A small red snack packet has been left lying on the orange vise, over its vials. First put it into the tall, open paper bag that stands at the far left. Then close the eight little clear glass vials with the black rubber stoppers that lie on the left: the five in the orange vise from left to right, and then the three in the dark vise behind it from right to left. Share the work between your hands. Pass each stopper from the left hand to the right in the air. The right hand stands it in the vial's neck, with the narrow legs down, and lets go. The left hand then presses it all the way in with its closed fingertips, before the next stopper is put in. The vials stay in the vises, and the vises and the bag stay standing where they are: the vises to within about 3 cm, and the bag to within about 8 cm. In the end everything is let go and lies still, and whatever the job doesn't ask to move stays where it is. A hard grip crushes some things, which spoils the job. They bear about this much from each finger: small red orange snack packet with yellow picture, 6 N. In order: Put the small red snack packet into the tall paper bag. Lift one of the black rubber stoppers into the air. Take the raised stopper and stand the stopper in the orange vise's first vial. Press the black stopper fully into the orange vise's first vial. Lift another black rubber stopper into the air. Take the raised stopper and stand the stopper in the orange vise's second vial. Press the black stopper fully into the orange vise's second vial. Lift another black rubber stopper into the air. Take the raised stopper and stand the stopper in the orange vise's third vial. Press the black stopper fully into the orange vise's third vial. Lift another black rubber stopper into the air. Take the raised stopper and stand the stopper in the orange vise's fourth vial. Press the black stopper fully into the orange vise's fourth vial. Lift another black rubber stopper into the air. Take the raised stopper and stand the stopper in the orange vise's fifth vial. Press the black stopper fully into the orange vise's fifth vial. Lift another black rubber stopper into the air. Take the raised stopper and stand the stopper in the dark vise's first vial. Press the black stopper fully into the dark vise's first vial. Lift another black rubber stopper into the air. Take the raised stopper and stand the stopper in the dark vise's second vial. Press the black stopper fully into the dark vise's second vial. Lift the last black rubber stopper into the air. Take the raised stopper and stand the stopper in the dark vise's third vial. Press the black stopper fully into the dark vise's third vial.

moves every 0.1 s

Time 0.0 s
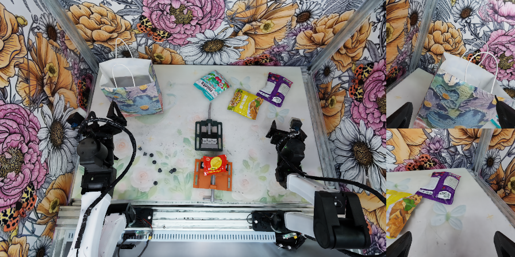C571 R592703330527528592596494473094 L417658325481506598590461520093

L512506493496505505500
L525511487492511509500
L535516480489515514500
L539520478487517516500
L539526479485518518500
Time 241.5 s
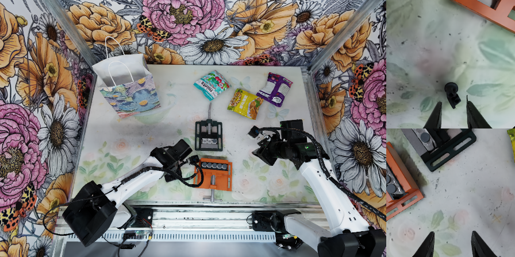C571 R555701300464589526561501579042 L471725281504600505530503405027

L502499504
L501499502
hold
hold
hold
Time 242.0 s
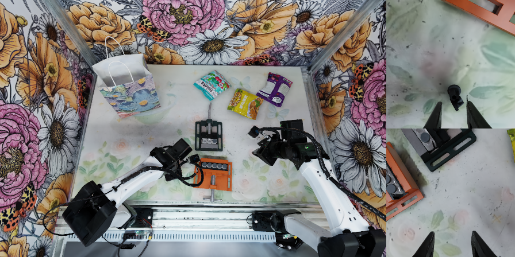C571 R555701300464589526561501579042 L472725282505600506529504405027

hold
L499504499499499501500
L498507499498499502500
L498509499497499503500
L498511499496499504500
L498513499495499504500
L499511500496499503500
L500508501497499503500
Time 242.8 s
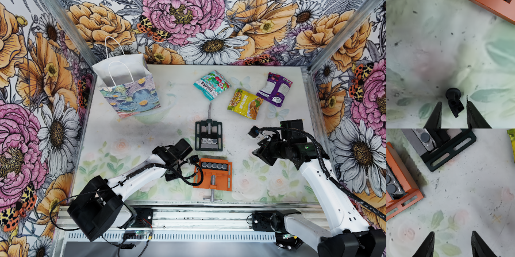C571 R555701300464589526561501579042 L471728281501600502530502405027

L502507501498500502500
L503505501
L503503502
L503502502
L503502502
L503502502
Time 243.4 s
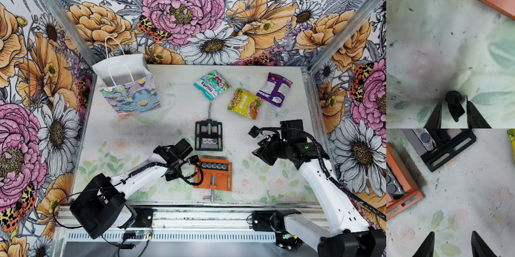C571 R555701300464589526561501579042 L471730281500600501530501405027

L503502501
L502501501
L502499501
hold
hold
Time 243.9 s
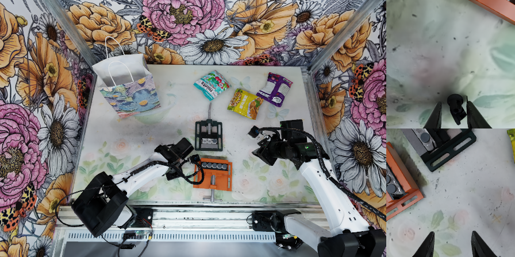C571 R555701300464589526561501579042 L471730282500600501530501405027

hold
L499501498
L499501499
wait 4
L499500499499500501480
L499500499499500501480
L499500499500500500491
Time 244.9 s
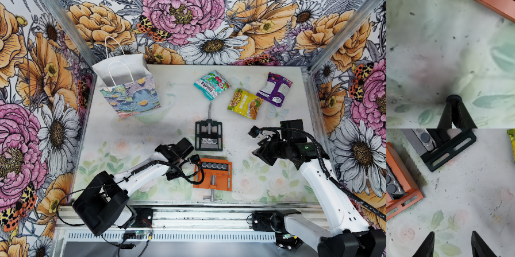C571 R555701300464589526561501579042 L471730282500600500530500405009

hold
hold
hold
L500488500
L500477500
L500471499496495495500
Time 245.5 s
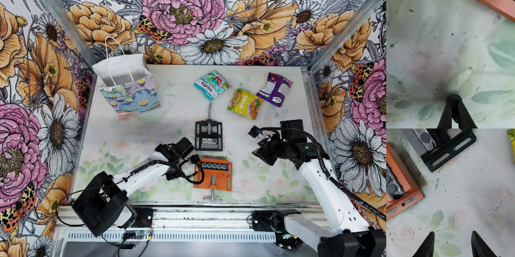C571 R555701300464589526561501579042 L471728282499600499530500405009

L502467500492491489500
R493498498501498505500 L502470498487488485500
R486495496503497510500 L503472496484486484500
R479493495504495514500 L509474495483487483500
R475492493504495517500 L515473496483487481500
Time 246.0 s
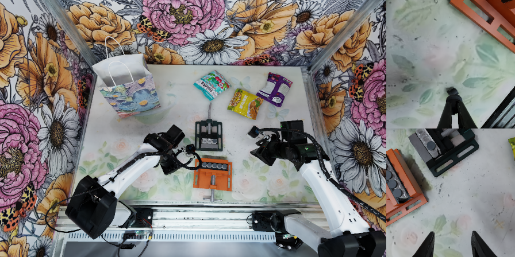C571 R552700300458586527559503581042 L472718283516598487544481412009

R474491492504494518500 L518474497483487480500
R472490492504494519500 L519476498482486480500
R471490492504494520500 L520479498481486481500
R471489491505494520500 L521479499481486481500
R471489492505494520500 L521478500481486481500
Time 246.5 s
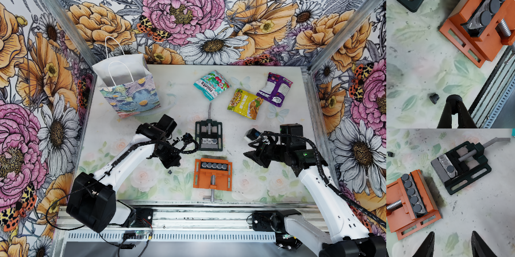C571 R544697298440575528553510584042 L478710285540588475551456426009

R471487492505493520500 L522477501481485480500
R472487493505493520500 L522476502482485480500
R472486493505493521500 L522476502482485479500
R472486492505494521500 L521474504482485479500
R472485492505494521500 L521474506482485479500
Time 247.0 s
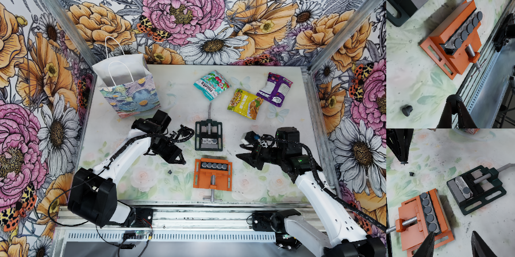C571 R535694296424560527545517588042 L484703285562572468552432448009

R473484492506494520500 L522474507482484479500
R474483493506493520500 L523473509483484478500
R474482493506493520500 L522473509483484478500
R475482494507493521500 L520474508483484478500
R475482493507493521500 L519474508483484478500
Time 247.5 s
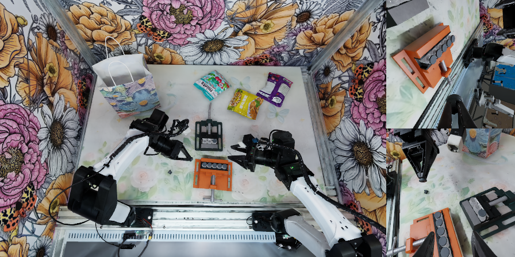C571 R526691294412541524535521591042 L491697287580551469545414475009

R475481493507494520500 L519470510485484477500
R475480494507493520500 L519466512486484476500
R475482495507494520500 L520463513487485476500
R476485497507494520500 L522465512488486476500
R477485497507494519500 L524467512490487477500
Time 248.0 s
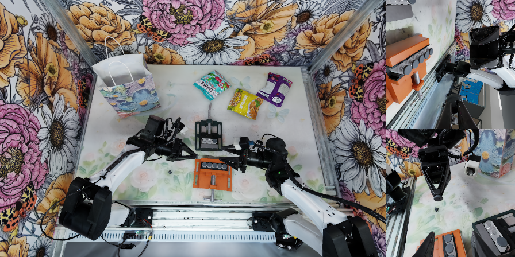C571 R517690293404521520525524594042 L496692290594528481530405505009

R484482498508496515500 L520469510494491480500
R487481498508496514500 L520470508496491481500
R489482497508497513500 L518470505497492481500
R489490496506497512500 L517473504499492483500
R491492494505497511500 L515478506499492485500
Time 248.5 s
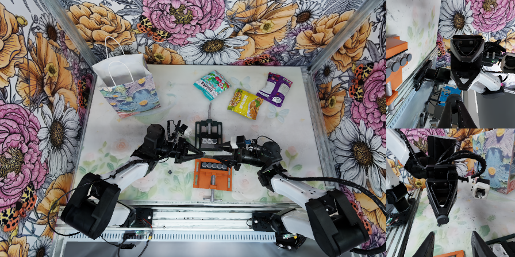C571 R511687294402507516517523596042 L503689290599512488514403520009

R492490494505497508500 L509480506502493488500
R493489495505497506500 L504480507505495491500
R493491495504497504500 L501483505506496493500
R493494497503498503500 L500488503506498495500
R495495498503499502500 L500492501505498496500
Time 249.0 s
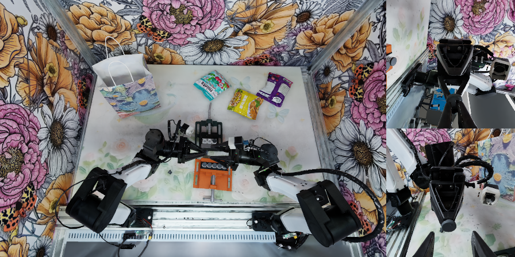C571 R508686293401502513513521597042 L505685292600505492506403521009

R498495498503499502500 L500495501505499497500
R499495499 L500496500504499498500
R500495499 L500497501503499499500
R500496499
R500497499
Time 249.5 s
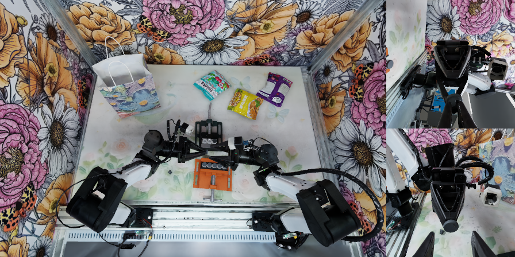C571 R508685293401501513512520597042 L505684292600503494504402519009

hold
hold
hold
hold
hold
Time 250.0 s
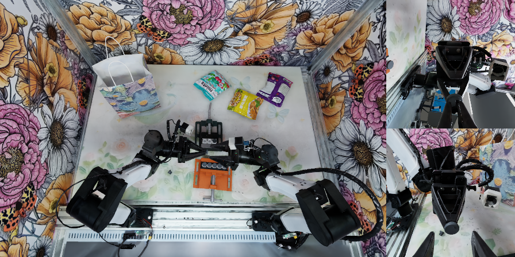C571 R508684293401500512512519598042 L505684292600503494504402518009

R500502499
R497502499
R494503499499498500500
R493503499
R493501501
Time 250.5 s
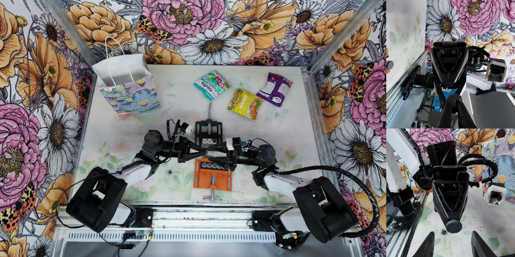C571 R506686292401501510510521597042 L505684292600503494504402518009

R493496503501499500500
R493494504
R495496504501499500500
R497500502
R498502502
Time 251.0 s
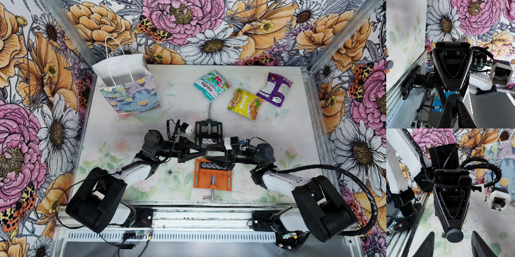C571 R504685292400500509508519598042 L505684292600503494504402518009

R499502502
R499501502
R499501502
R499501502
hold
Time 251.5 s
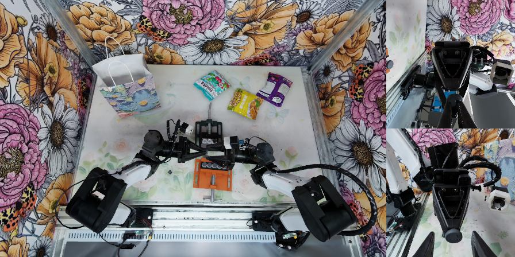C571 R504685292400500509508520598042 L505684292600503494504402518009

hold
hold
hold
hold
hold
R500499500501500500472
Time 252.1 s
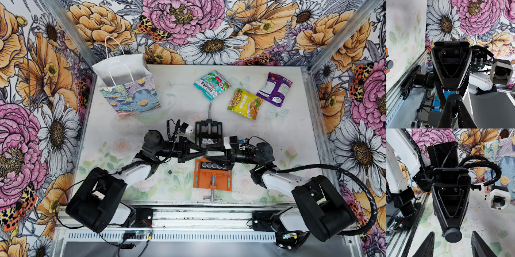C571 R504685292400501509508520598035 L505684292600503494504402518009

R500499500500500500472
R500499500500500500485
hold
hold
hold
R500499500500500500506 L500500500500500500512
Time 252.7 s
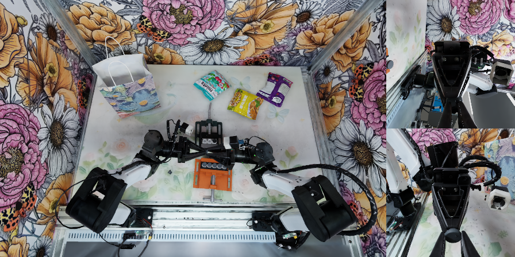C571 R504685292400501509509520598018 L505684292600503494504402518011

L500500500500500500512
L500500500500500500507
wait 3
R504499499 L490500501
R508499499 L480500501
R509503504499502493500 L475501501503501508500
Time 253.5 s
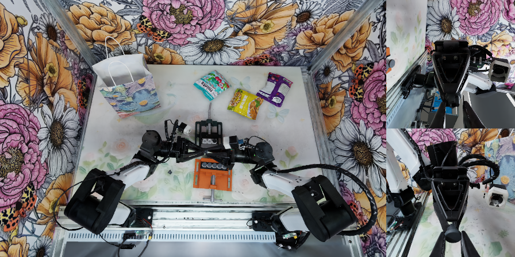C571 R504686292400502508508521597018 L502684292600504495505402518019

R508508508497503485500 L474501501506503515500
R507512512494505478500 L478503499508505522500
R507520515492506474500 L478509497506506525500
R509533514488507470500 L476524495502506530500
R510541512485508468500 L472530493502505533500
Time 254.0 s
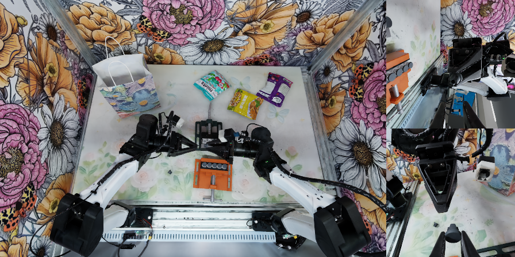C571 R504684298404524513518519597018 L496681295597525495525403504019

R511541510485508468500 L470529492504505535500
R513537509487508468500 L470530492505505535500
R512537508487507468500 L471534491503505534481
R512538507487506468500 L471535492502505533481
R513538507487507468500 L473531496503504532494
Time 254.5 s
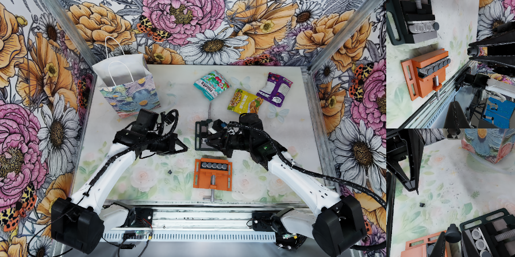C571 R506691305419556517533520592018 L487688295581559497559420491000

R513536507487507468500 L474526499504504531500
R514533507488507468500 L475524501505503530500
R515532507488507468500 L476523502505503530500
R516531506488507468500 L475522503505503530500
R517530506488507468500 L475521504506503530500
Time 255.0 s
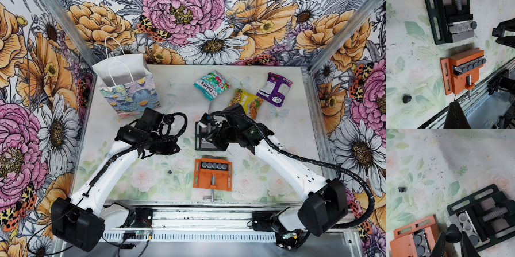C571 R506698311444582515546515588018 L479695296556583502582446480000

R517530505488507469500 L474520505506502530500
R519529504488507469500 L474520505506502530500
R519530500488508468500 L473519507507501530500
R519530496488508469500 L473517507507501529500
R518525492490507476500 L478513506505500522500
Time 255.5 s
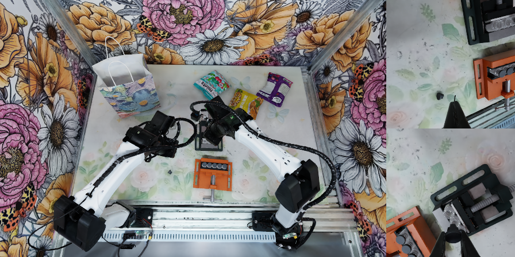C571 R507706315474596509554506584018 L472700297527596511593477472000

R519522490490507478500 L480511506504500520500
R518519491491507479500 L482511505503500519500
R514518494492506481500 L483512504502500519500
R513518492493505483500 L485510503501500516500
R513518491493504487500 L487507502500499512500
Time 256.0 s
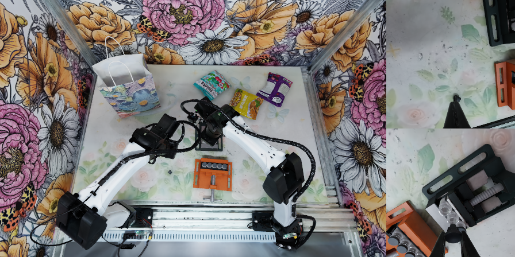C571 R509710314493600505558501581018 L468703299510598517595495469000

R512517493494504490500 L490505502499499508500
R509517495494503492500 L493504501498499506500
R507516497495503494500 L495504500498499505500
R506514497495502495500 L495504499498499504500
R506511496496502495500 L496504499497499504500
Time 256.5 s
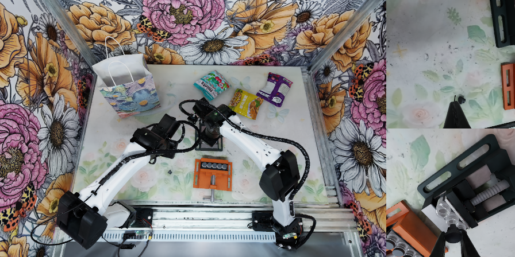C571 R510713314497600502559500580018 L467703299507598518595499470000

R506509496496502496500 L497503499498499503500
R506509495496502496500 L498502500
R506509495496502496500
R507509495496502496500
R506508496496502496500
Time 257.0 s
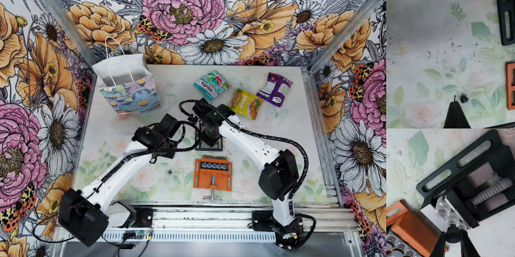C571 R511714313499600501560500580018 L466704299504598517595501470000

R504505497498501497500
R503502499
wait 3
R500501499
R500502498499500500500
R500503498
R500504499
R500506499
R500507499498500499500
R500508499
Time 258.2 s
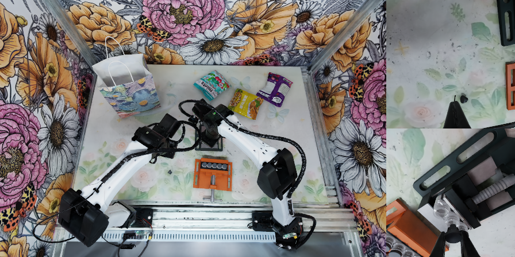C571 R512716313501600499561500579018 L466704299504598517596501470000

R500509499
R499506499
R499505499
R499505499
R500504499
R500504499
R500505499
R499504499
R500504499
R500504499
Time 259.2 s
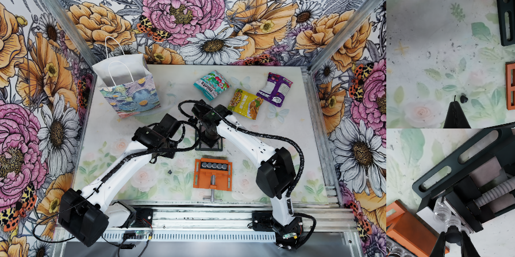C571 R512717313502600498561501579018 L466704299504598517595501470000

R500502500
hold
hold
R501501500500500500515
R501501500500500500515
